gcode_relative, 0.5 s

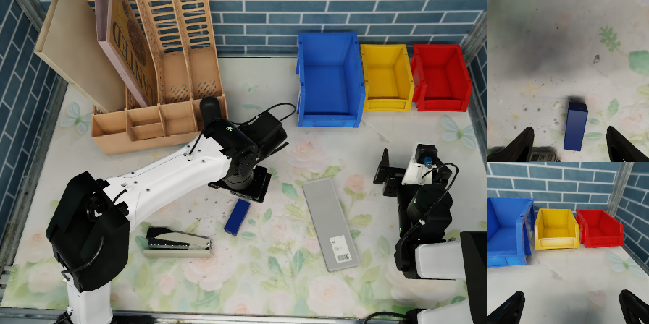R 365 -329 109, 97 -15 -18, -14 -99 8, 88. L 299 33 82, 16 1 -99, -28 -96 -5, 70. Camera -26 -11 837, 45 5 -89, 3 -100 -4

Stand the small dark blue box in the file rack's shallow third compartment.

T2 G91 G1 X-10.4 Y-5.7 Z-10.0 A0.5 B8.6 C-3.2 S69.9
